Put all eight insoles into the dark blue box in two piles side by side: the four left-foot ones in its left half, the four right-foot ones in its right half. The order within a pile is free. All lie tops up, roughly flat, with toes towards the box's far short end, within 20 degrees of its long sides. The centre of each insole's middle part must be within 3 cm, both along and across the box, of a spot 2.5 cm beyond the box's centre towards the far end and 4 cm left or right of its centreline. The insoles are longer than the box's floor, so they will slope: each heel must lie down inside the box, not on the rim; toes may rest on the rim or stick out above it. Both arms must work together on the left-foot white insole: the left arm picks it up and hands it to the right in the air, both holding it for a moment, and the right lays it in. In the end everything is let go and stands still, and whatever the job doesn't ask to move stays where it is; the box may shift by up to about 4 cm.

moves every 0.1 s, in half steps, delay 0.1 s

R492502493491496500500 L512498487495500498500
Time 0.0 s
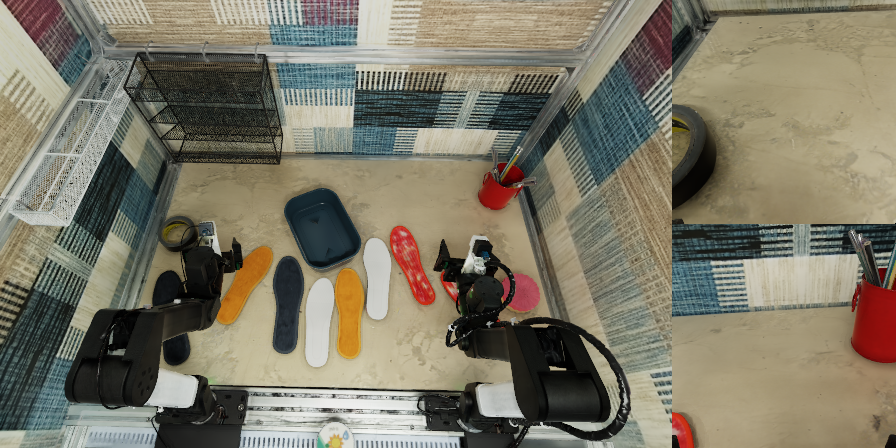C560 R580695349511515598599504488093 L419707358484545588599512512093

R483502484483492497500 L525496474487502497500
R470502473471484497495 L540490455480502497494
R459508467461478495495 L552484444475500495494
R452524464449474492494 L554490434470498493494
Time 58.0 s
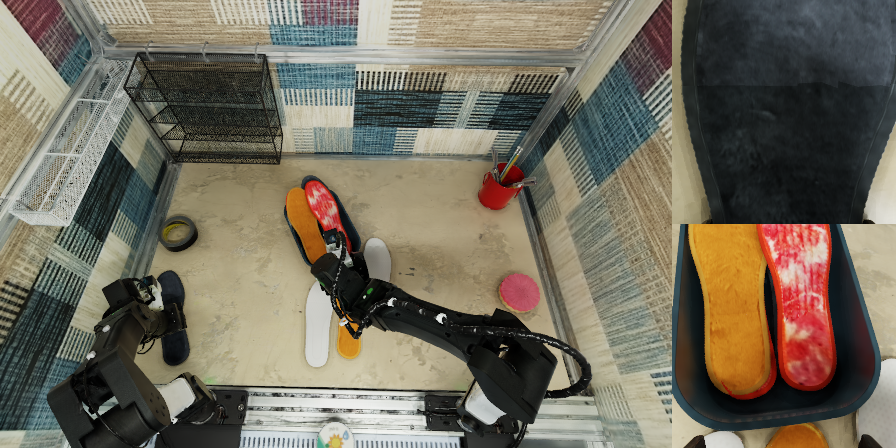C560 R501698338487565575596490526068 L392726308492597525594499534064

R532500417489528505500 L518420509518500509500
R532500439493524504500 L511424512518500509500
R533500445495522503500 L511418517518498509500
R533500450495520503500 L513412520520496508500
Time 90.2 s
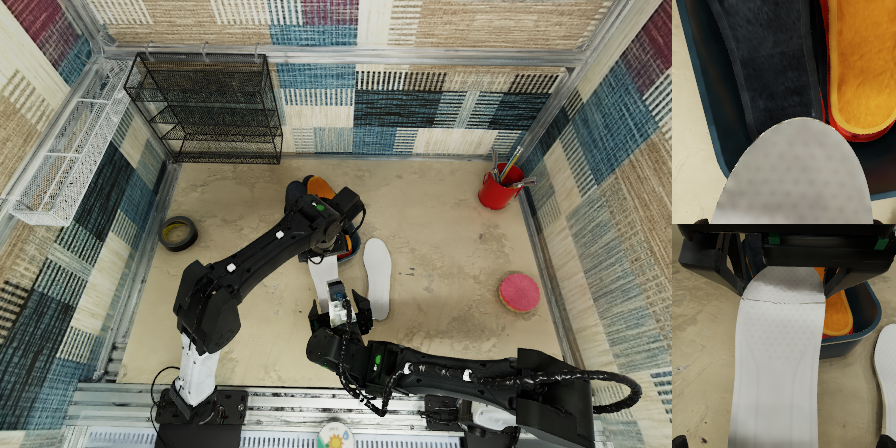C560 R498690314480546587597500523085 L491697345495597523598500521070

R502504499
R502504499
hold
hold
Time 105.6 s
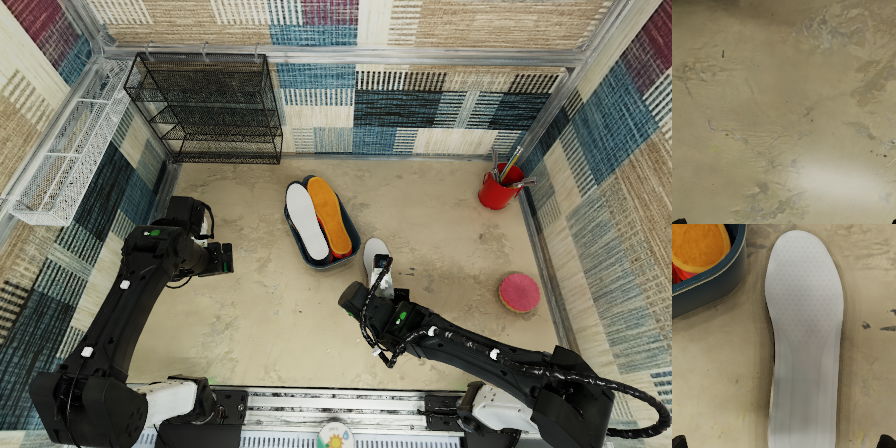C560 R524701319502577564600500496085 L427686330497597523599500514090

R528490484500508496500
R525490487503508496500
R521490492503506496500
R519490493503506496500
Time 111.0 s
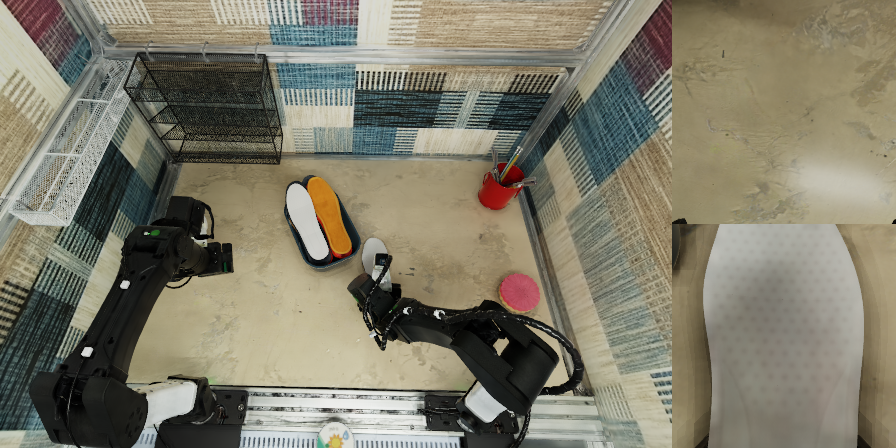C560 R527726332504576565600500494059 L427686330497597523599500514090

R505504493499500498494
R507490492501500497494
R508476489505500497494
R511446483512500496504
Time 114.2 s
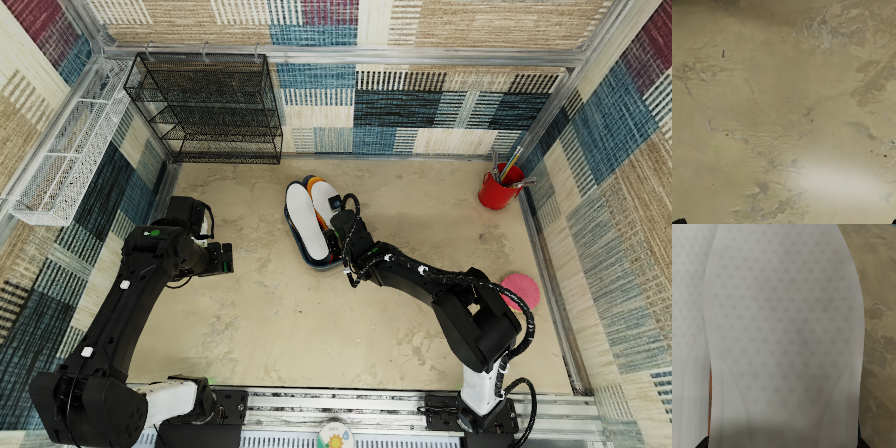C560 R502705367477563574593492536059 L427686330497597523599500514090

R474446545518498509500
R475446544518498509500
R480446540518498509500
R483444533518500509500
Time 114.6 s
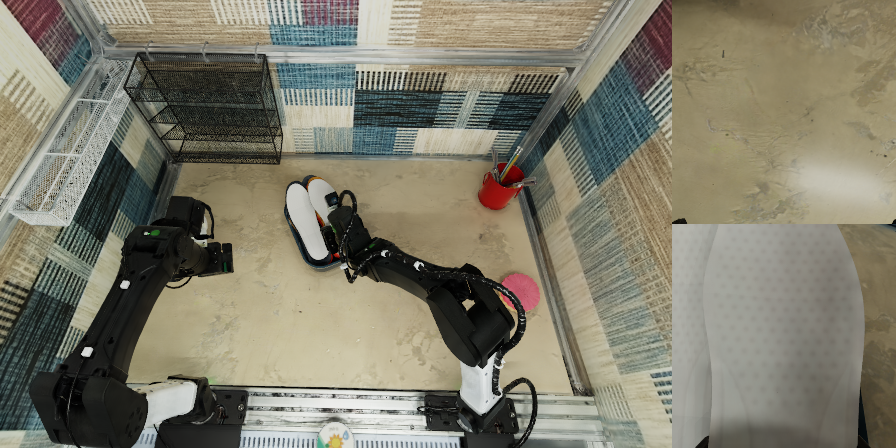C560 R500705370476563574592492537059 L427686330497597523599500514090

R484442531518500509500
R484442531518500509500
R484442531518500509500
R486442530518502509500
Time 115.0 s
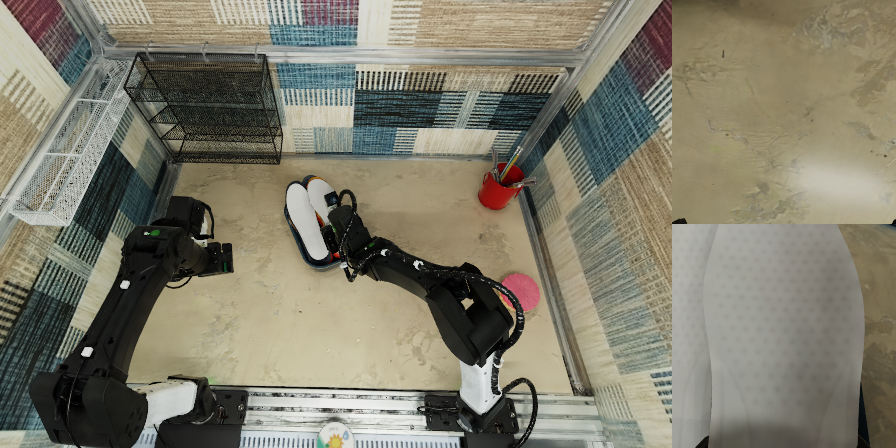C560 R499705370475563574592492538059 L427686330497597523599500514090

R489448526516502510500
R491462518513502507500
R497474511509502504500
R499482507506502504500
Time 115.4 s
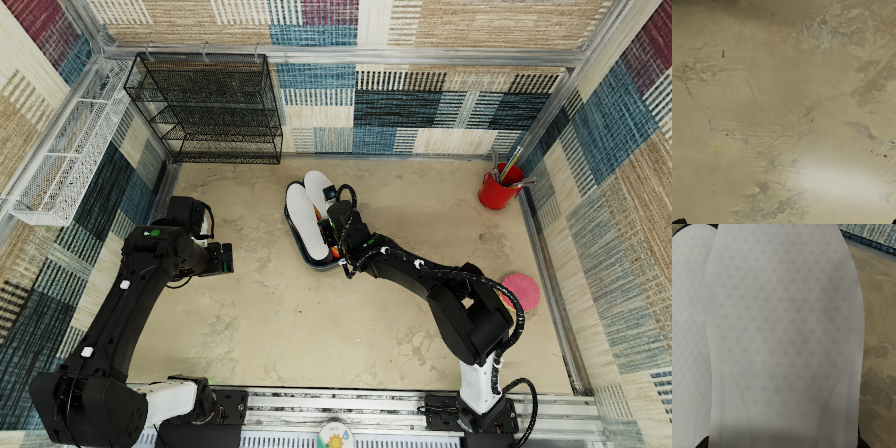C560 R498700373473559576592493538059 L427686330497597523599500514090

R500486504
R502490504
R503492501
R503494501
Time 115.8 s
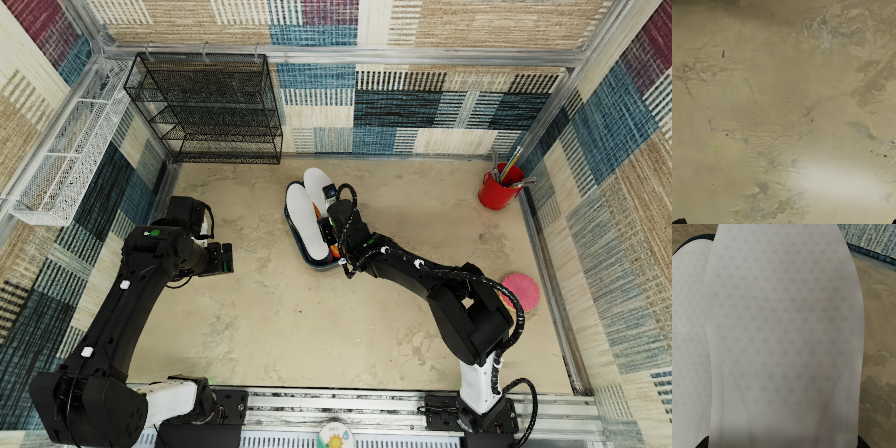C560 R497699374473557578592493538059 L427686330497597523599500514090

R502494499
R500496500
R500496500
R500496500
R500496500
R500496500
R500496500
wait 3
R500496500
R500496500
R500510500
R500522500
R500534500
R501546497
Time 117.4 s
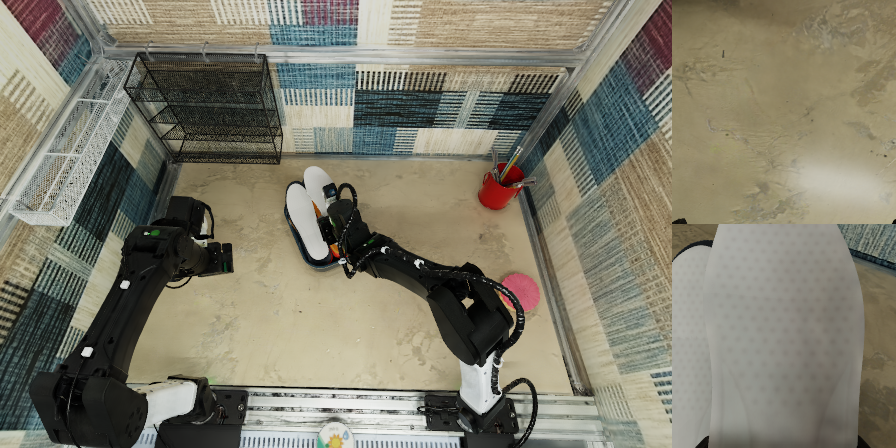C560 R497698374473555579593493537059 L427686330497597523599500514090

R504560494
R504564491493498495500
R506570490492498493500
R506576490492498493500
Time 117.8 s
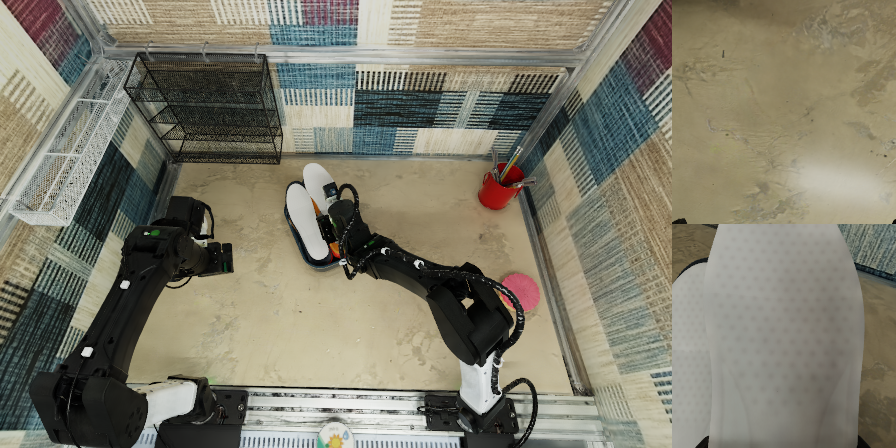C560 R497697375471552581593494537059 L427686330497597523599500514090

R505584488489498492500
R505582488489498492500
R505578488489498492500
R505574488489498492500
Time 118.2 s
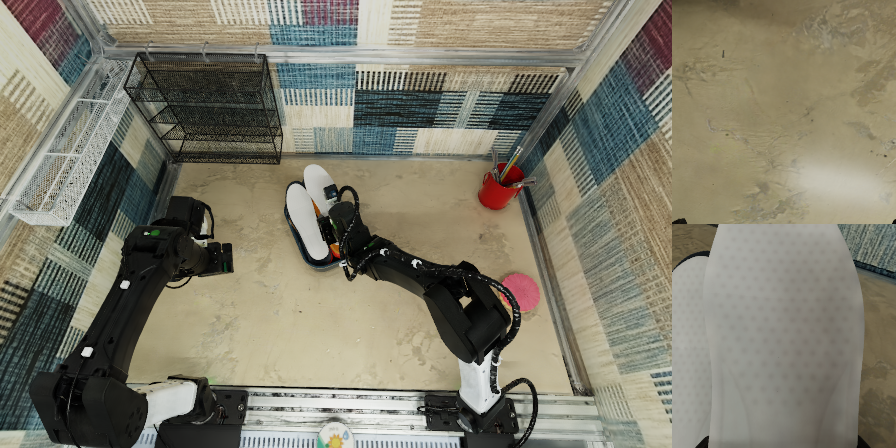C560 R497699375471552581593494536059 L427686330497597523599500514090

R505572488489498492500
R504570487489498492500
R504568487489498492514
R506566486489498492512
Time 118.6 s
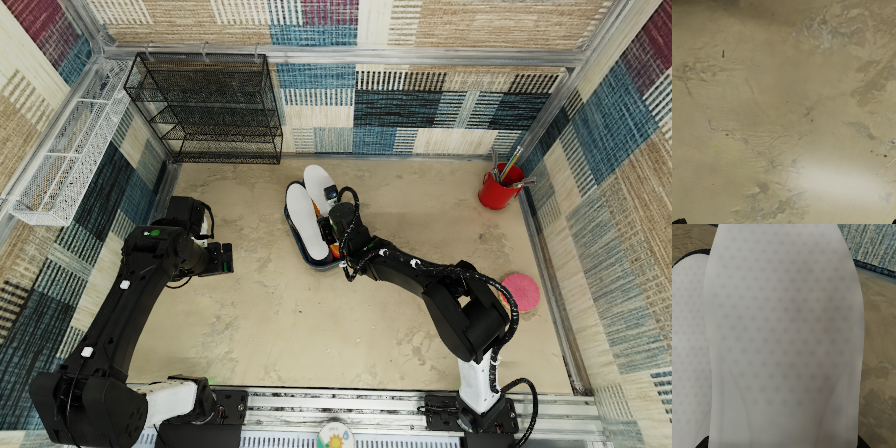C560 R497700376471551581593494536060 L427686330497597523599500514090

R506566486488498490508
R506566486488498490500
R506560486488498490500
R503540489492498493500
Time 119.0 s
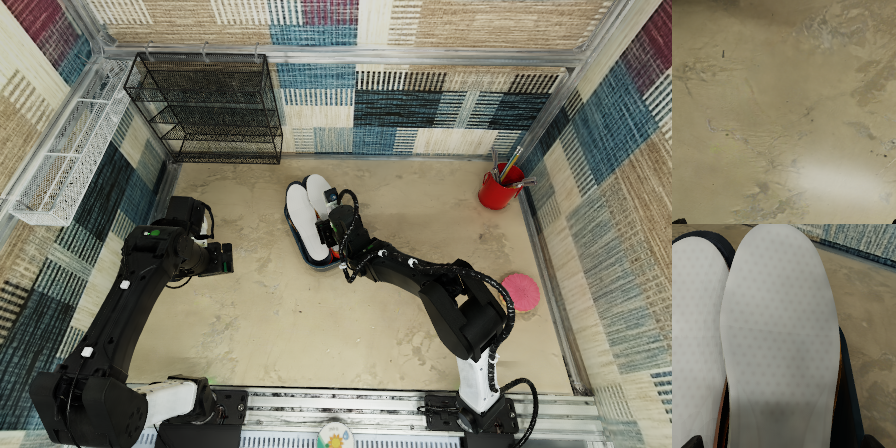C560 R497705375472554580593494537070 L427686330497597523599500514090

R500514496
hold
R497498499
hold
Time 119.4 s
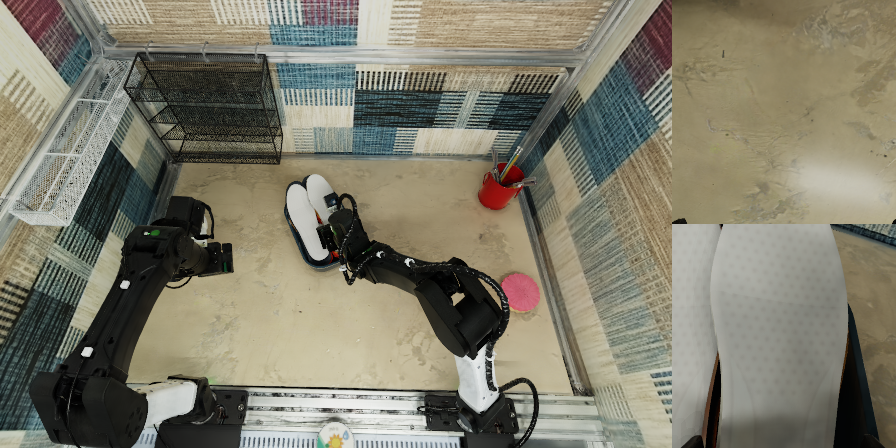C560 R498708374473556578593492537070 L427686330497597523599500514090

hold
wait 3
R498496501
R498496501
R498494501
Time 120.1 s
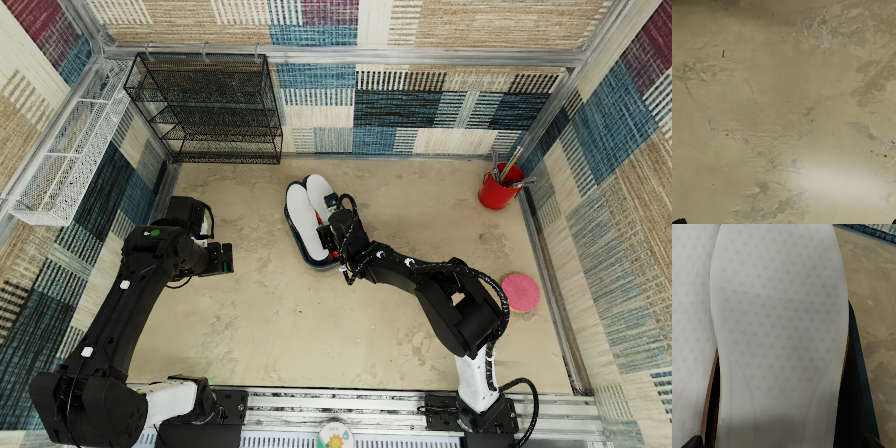C560 R498709374473557578592492537070 L427686330497597523599500514090

R498494501
R498494501
R498494501
R498494501
R498494501
R498494501
R498494501
R499494503
R499494503
R499494503
R498496501
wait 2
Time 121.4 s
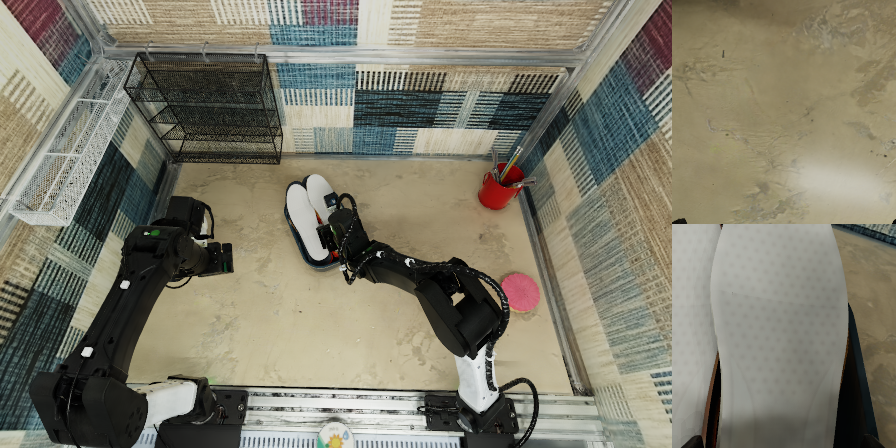C560 R498708374473556578592492537070 L427686330497597523599500514090

R503484496
R504468491
R510440479
R515408472
R523390461
R530394449
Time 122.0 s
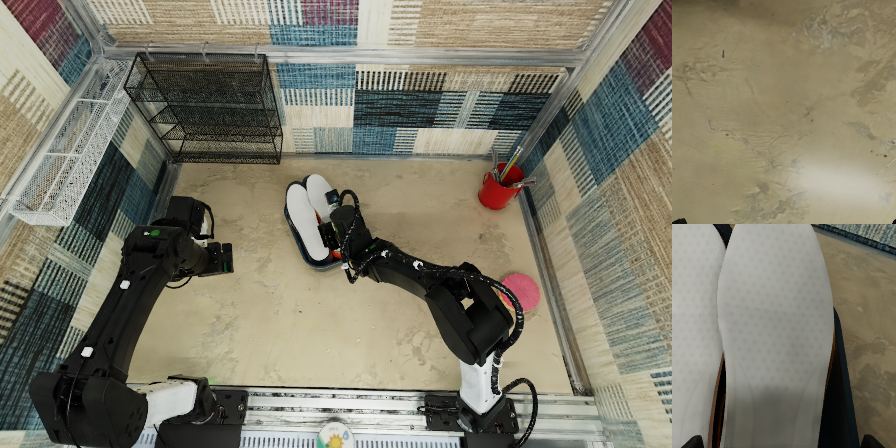C560 R499700372473556578592492537070 L427686330497597523599500514090

R536422439
R540450433494500496500
R541478432490502494511
R542488436489502492511
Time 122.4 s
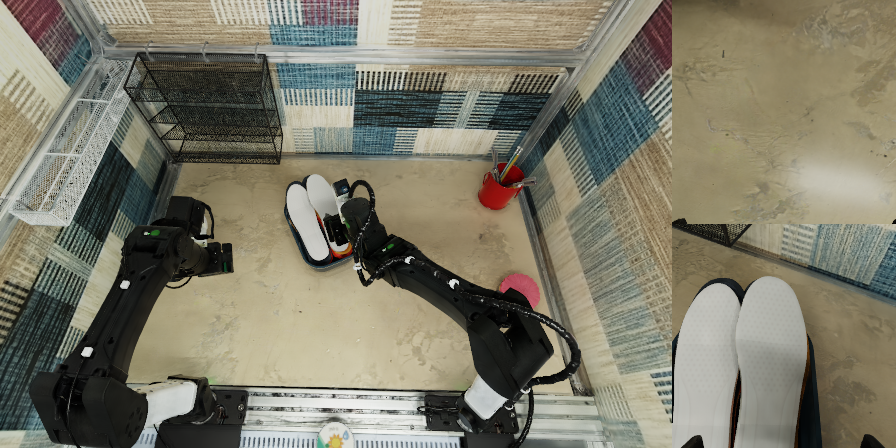C560 R504682365471552580593494537072 L427686330497597523599500514090

R536494443490502494517
R534494451491502496512
R525504465493504495507
R515514477494504496500
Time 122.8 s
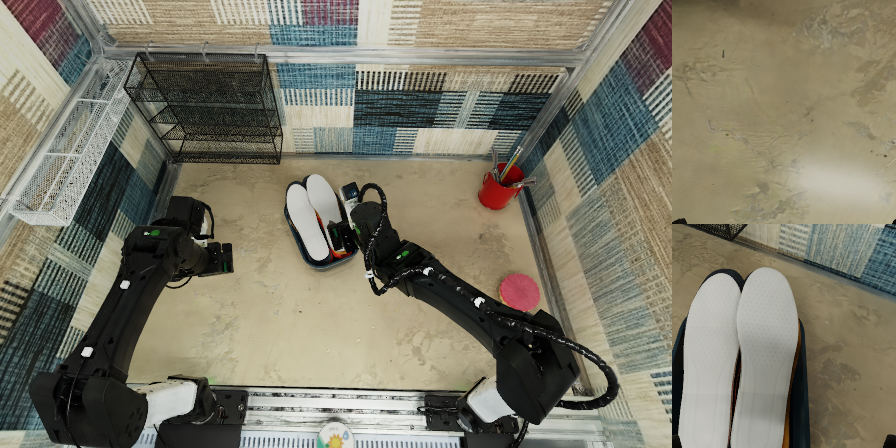C560 R508676359471554579592493538091 L427686330497597523599500514090

R510524484494502496500
R509524487494502496500
R509522487495502498500
R508520489
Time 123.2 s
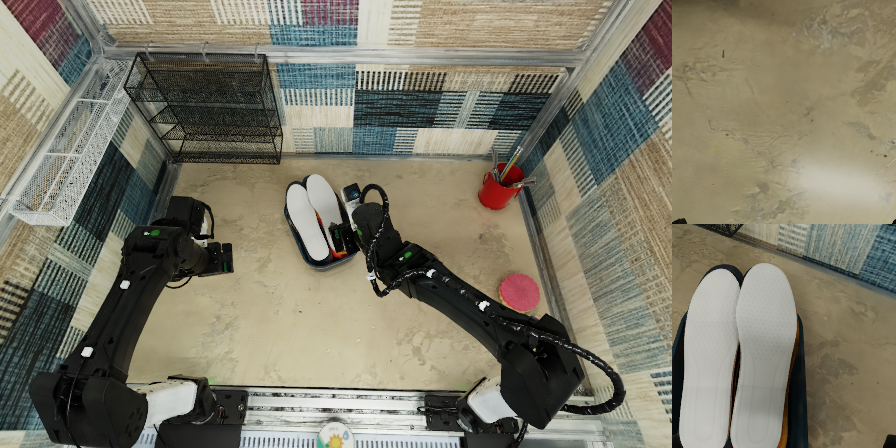C560 R509677358472555579592493538091 L427686330497597523599500514090

R506514490
R504502494
R501494497
R502496499
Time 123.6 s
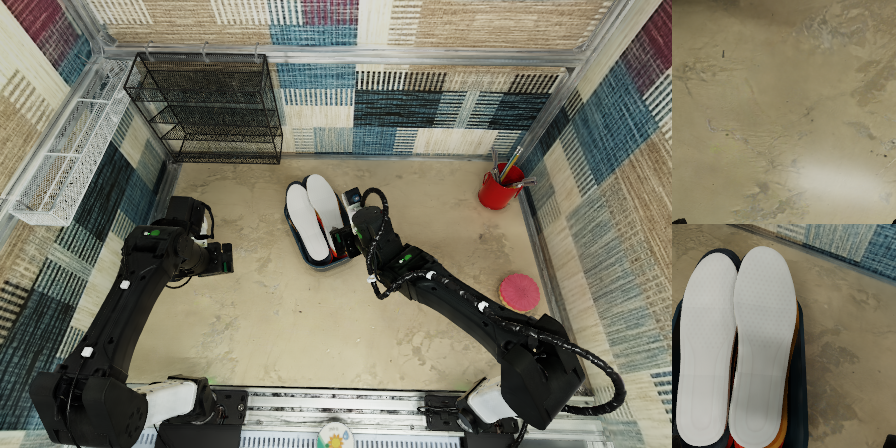C560 R510679356473557578592493538091 L427686330497597523599500514090

hold
hold
hold
hold
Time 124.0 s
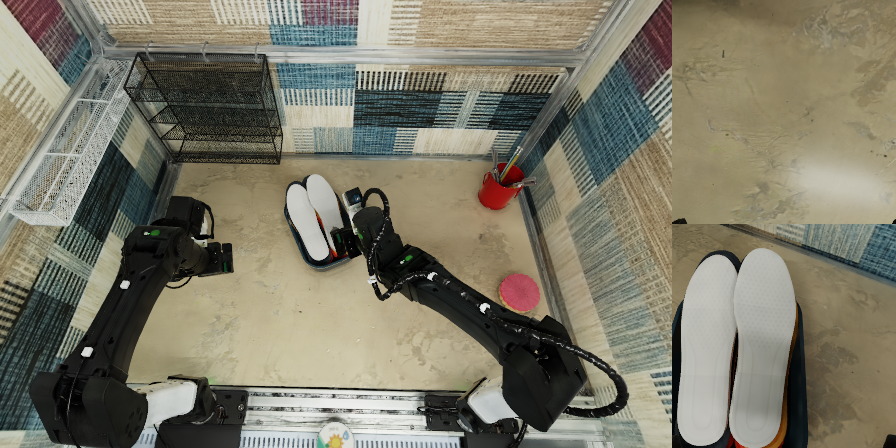C560 R510679356473556578593493537091 L427686330497597523599500514090

hold
hold
hold
hold
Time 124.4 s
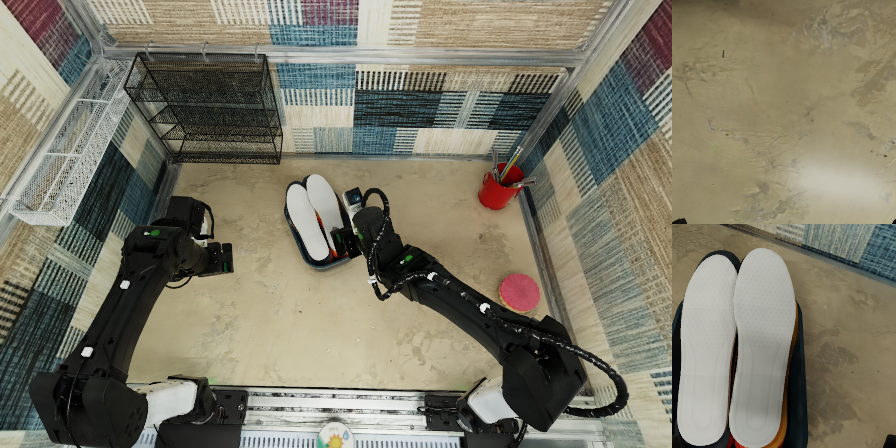C560 R510679356473556578593493537091 L427686330497597523599500514090

hold
hold
hold
hold
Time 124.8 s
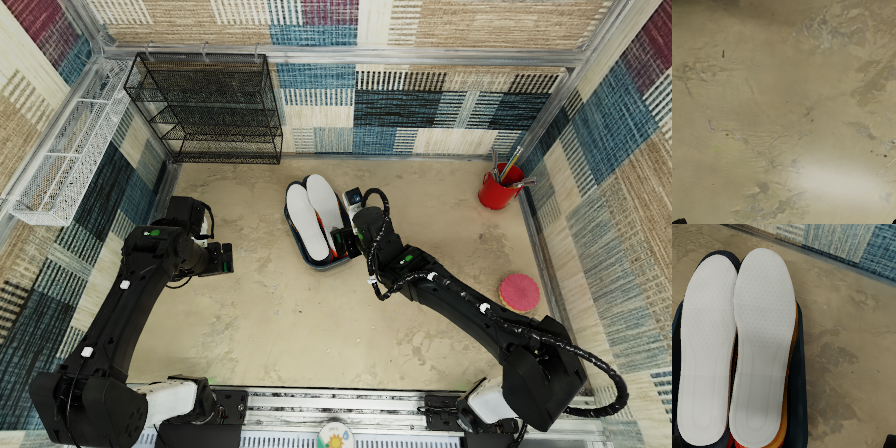C560 R510679356473556578593493537091 L427686330497597523599500514090

hold
hold
hold
hold
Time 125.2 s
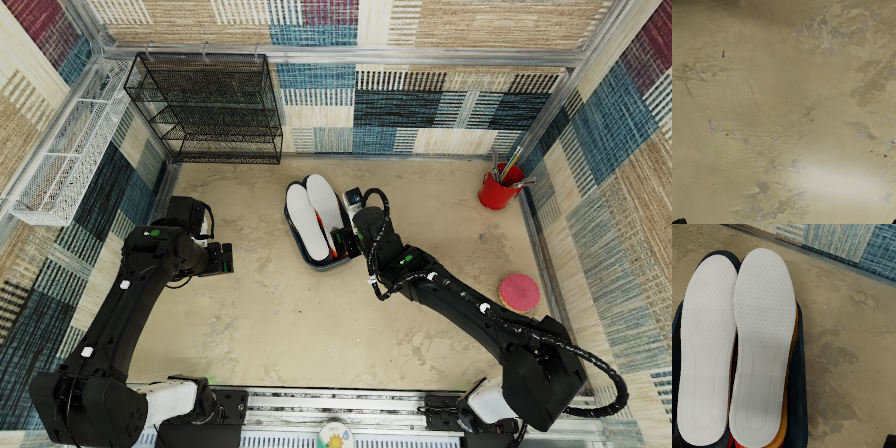C560 R510679356473556578593493537091 L427686330497597523599500514090

done
